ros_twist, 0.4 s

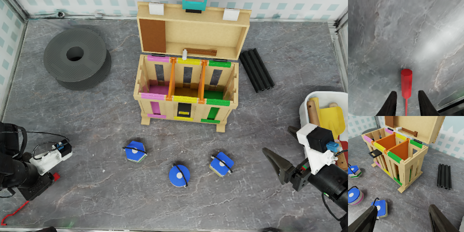R 251 -225 206, 71 57 -41, 63 -78 1, 73. L 169 356 51, 0 1 -100, -69 -72 -1, 29. Camera 122 1 729, 33 2 -94, 3 -100 -1

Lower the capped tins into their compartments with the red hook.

right_twist: {linear: {x: 0.000, y: 0.000, z: 0.000}, angular: {x: 0.00, y: 0.00, z: 0.00}}
right_gripper: {position: 0.075}
left_twist: {linear: {x: -0.005, y: -0.002, z: -0.037}, angular: {x: -0.01, y: 0.00, z: -0.01}}
left_gripper: {position: 0.028}
